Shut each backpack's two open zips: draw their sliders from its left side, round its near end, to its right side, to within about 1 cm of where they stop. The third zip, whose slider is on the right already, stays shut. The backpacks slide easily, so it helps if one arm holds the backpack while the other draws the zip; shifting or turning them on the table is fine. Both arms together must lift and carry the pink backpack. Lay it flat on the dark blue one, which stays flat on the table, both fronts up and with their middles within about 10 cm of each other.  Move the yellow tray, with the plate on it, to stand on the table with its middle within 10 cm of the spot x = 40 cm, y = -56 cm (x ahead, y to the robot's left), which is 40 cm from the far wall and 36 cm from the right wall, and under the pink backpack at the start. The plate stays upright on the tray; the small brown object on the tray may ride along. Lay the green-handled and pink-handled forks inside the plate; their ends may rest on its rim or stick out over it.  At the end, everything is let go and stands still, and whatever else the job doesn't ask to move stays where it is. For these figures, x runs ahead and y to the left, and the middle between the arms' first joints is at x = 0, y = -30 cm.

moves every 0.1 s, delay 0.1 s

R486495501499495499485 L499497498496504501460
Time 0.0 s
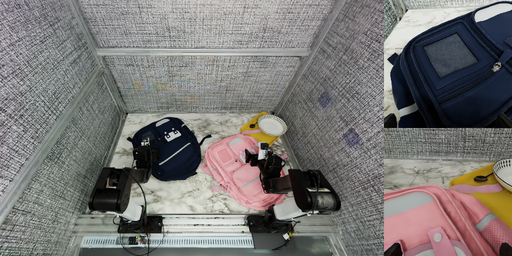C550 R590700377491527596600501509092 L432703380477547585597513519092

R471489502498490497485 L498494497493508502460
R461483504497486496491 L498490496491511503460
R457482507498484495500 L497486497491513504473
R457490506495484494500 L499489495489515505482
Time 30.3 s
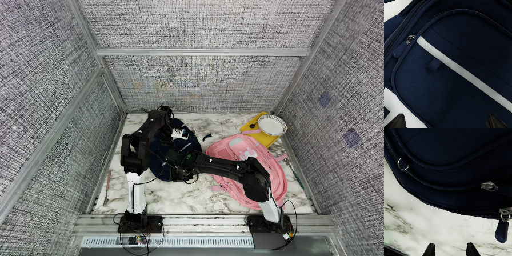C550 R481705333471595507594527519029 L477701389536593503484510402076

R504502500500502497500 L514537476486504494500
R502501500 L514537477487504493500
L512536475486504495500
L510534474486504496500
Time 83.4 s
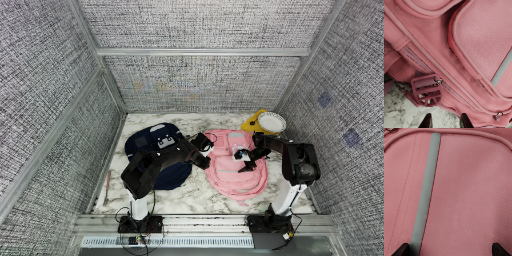C550 R563715357436576491481495598076 L519706355542590509575471440026

R525547493497497479500
R527549493497497478500
R527548493496497478500
R527548493496497478500
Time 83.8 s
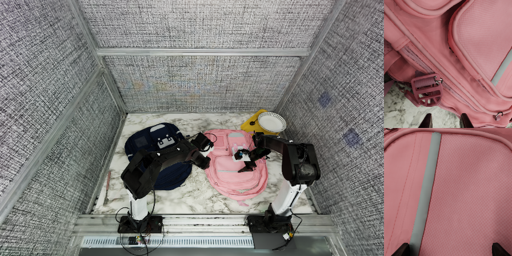C550 R563715357436576491480494598076 L519706355542591509575471440026

R527548493496497478500
R527548493496497478500
R527548493496497478500
R527548493496497478500
R527548493496497478500
R527548493496497478500
R527548493496497478500 L501504503
R527548493496497478500 L502508506
R527548493496498478500 L503513508
R527548493496498478500 L504516509
R527548493495498478500 L505512507
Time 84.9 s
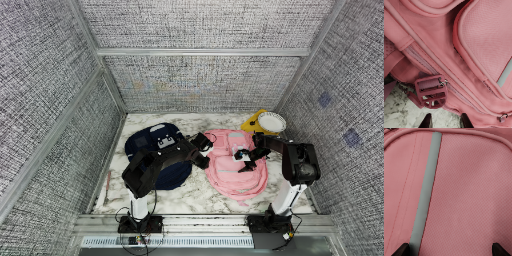C550 R563715357436576491480494598076 L518709356541591508575472440026

R527548493495498478500 L505510505
R527548493495498478500 L505509504
R526548493496498478500 L504511503
R527548493496498478500 L504513503
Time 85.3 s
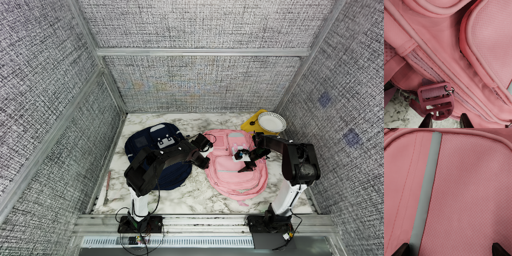C550 R563715357436576491480494598076 L519711357541591508575472440026

R527548493495498478500 L504510503
R527548493495498478500 L504510503
R527548493495498478500 L504509503
R527548493496498478500 L504508502
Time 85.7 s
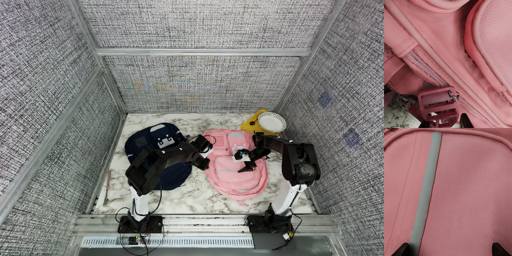C550 R563715357436576491480494598076 L519713357541591508575472440026

R527548493495498478500 L504506502
R526548493495498478500 L504504502
R527548493495498478500 L504503502
R527548493495498478500 L503504502
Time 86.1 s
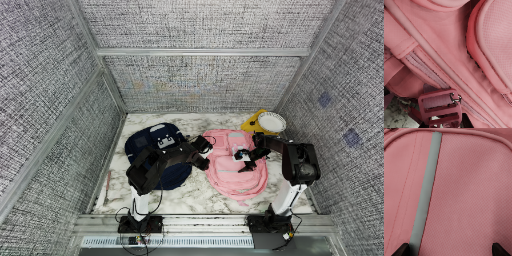C550 R563715357436576491479494598076 L519714357541591509575472440026

R527548493495498478500 L503504502
R527548493495498478500 L503503501
R527548493495498478500 L502502500
R527548493495498478500
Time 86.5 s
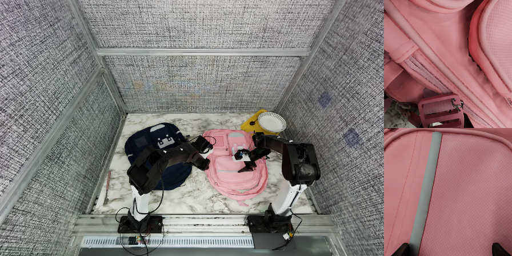C550 R563715357436576491479494598076 L519715357541591509575472440026

R527548493495498478500
R527548493495498478500
R527548493495498478500
R527548493495498478500
R527548493495498478500 L500500499499500500474
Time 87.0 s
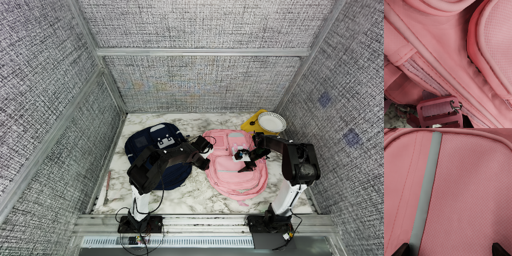C550 R563715357436576491479494598076 L519715357542590509575471440026

R527548493495498478500 L500500500500500500474
R527548493495498478500 L500500500500499500488
R527548493495498478500 L499500501500499500488
R527548493495498478500 L499500500500499500488
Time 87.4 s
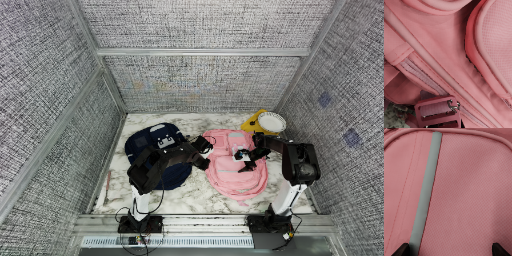C550 R563715357436576491479494598076 L520715357542590508574471440013

R527548493495498478500
R527548493495498478500
R527548493495498478500 L499498501
R527548493495498478500 L498496501500499501490
R527548493495498478500 L500495495498494504490
R527548493495498478500 L502493488495488506490
R527548493495498478500 L505492476493484508490
R527548493495498478500 L507492466492482509490
R527548493495498478500 L507492458493483509490
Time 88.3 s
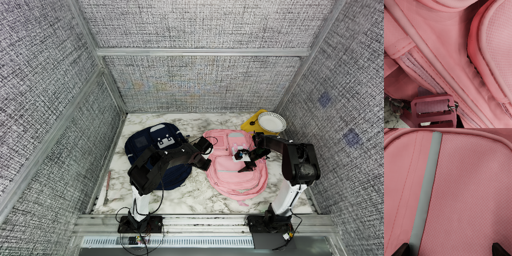C550 R563715357436576491479494598076 L521715354537593510583472451012

R527548493495498478500 L508492454493485508490
R527548493495498478500 L508492455495487507490
R527548493495498478500 L508491456497489505490
R527548493495498478500 L511493453497493504490
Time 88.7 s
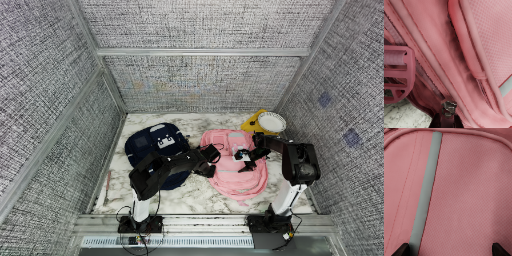C550 R563715357436576491479494598076 L524714343528595511591477465012

R527548493495498478500 L513494451497496502490
R527548493495498478500 L518495450498498501490
R527548493495498478500 L522494453500500499490
R527548493495498478500 L527493459502500499490
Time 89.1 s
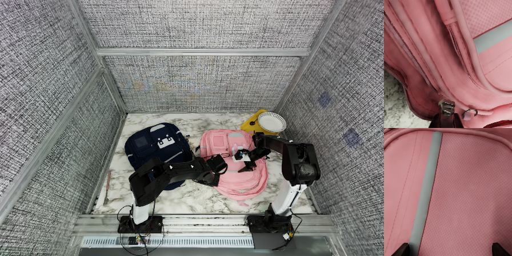C550 R563715357436576491479494598076 L527714331524596513593480469011

R527548493495498478500 L530494463503500499490
R527548493495498478500 L532494470504500499490
R527548493495498478500 L532494478504499499490
R527548493495498478500 L528494486504499499490
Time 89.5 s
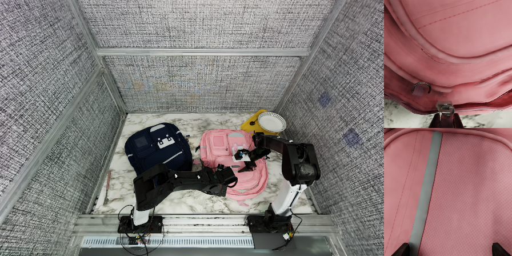C550 R563715357436576491479494598076 L536714322525595516593481467011

R527548493495498478500 L519493492504499499490
R527548493495498478500 L517492494504499499490
R527548493495498478500 L516492496505500499490
R527548493495498478500 L517491496505500500490
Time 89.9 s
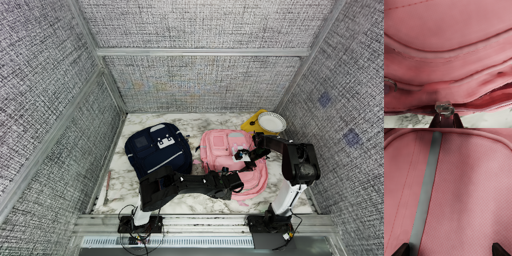C550 R563715357436576491479494598076 L540715320525595518593481469011

R527548493495498478500 L517491497505500500490
R527548493495498478500 L516491497505500500490
R527548493495498478500 L514491498506500500490
R527548493495498478500 L514492498506501500490
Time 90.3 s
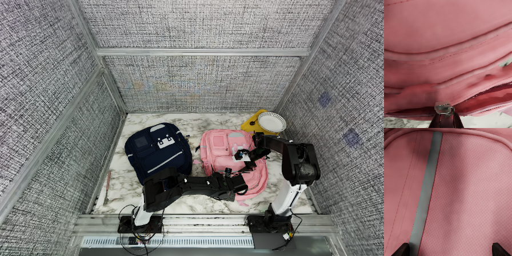C550 R563715357436576491479494598076 L544715319526595520593481469011

R527548493495499478500 L511492498505501500490
R527548493495499478500 L509491498505501500490
R527548493495498478500 L507491498504501500490
R527548493495498478500 L507491498504501500490
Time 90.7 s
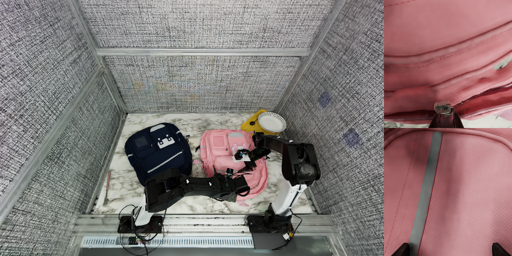C550 R563715357436576491479493598076 L545715319525594522593482469011

R527548493495499478500 L506491498503501500490
R527548493495499478500 L506491498503502500490
R527548493495499478500 L505492498503501500490
R527548493495499478500 L503495498
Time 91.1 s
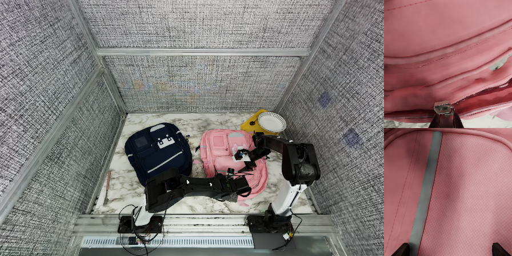C550 R563715357436576491479493598076 L546713319526594524593483469011

R527548492495499478500 L502498499
R527548493495499478500 L500500498
R527548492495499478500 L500500498
R527548493495499478500
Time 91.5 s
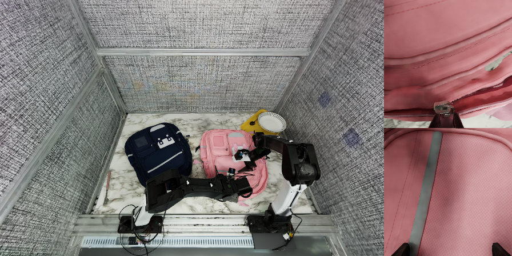C550 R563715357436576491479493598076 L546713319525593526593484468011

R527548493495499478500
R527548493495499478500
R527548492495499478500
R527548493495499478500
R527548493495499478500
R527548492495499478500
R521534494496499483500 L501500499499501500518
R515519495497500487500 L501500499499501500518
R513513496497500489500 L501500499499501500515
R507500497498501494500 L499500504
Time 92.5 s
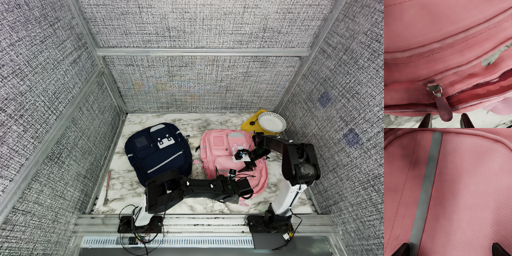C550 R563715357436576491479493598076 L547712317526594524592483466028

R502486500499501498500 L497499507
R499480500500501500500 L497498507
R502481493499504499460 L499495505
R505483484498507498460 L499491505
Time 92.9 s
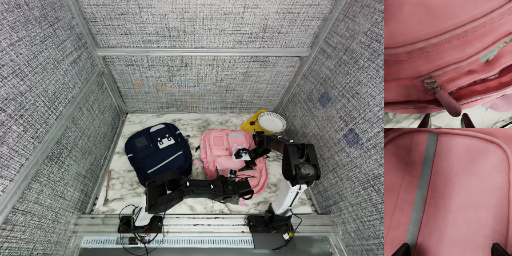C550 R564713359436577494480492598059 L547712317525594523593484466028

R508487475496510497470 L489488513503506497540
R510491473496511497491 L478486520504514496540
R511493475496511496495 L469483526506520494529
R511494477497511496500 L470477530507524491509
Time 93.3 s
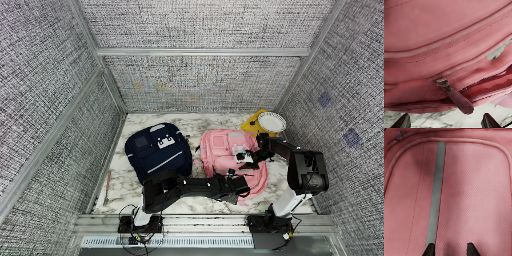C550 R566709352437578499490494599029 L540711320527594522589484457071

R511495477497512495500 L475476528508527489505
R512495477496512495500 L477479525508529489500
R512495477496512495500 L477481523508530490500
R512496477496512495500 L477481523509531490500
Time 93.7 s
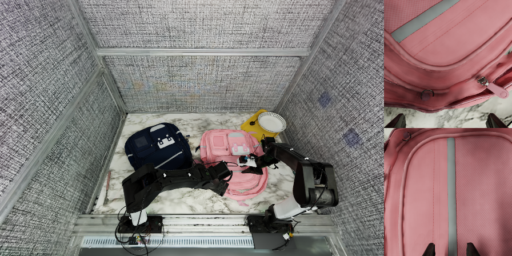C550 R569707347440580506502495600029 L530706330539591518575480437076

R511497475496512496500 L482482526509531489500
R511497475496512496500 L486482529509531489500
R511497475496512496500 L496486532509532489500
R511497475495511495500 L504488532509532490500
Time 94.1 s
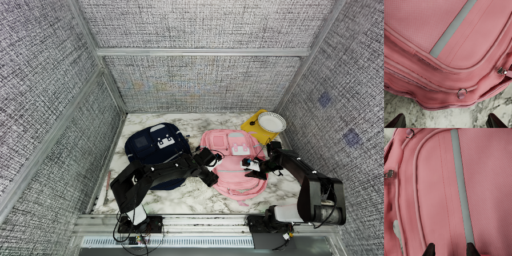C550 R572706341443581513515494599029 L523702340549586512556479420076

R511498473494511496500 L516490533508533490500
R511499472493512496500 L521494532508533490500
R511500470493512496500 L522497530507532491500
R510499469493512496500 L522498528506531491500
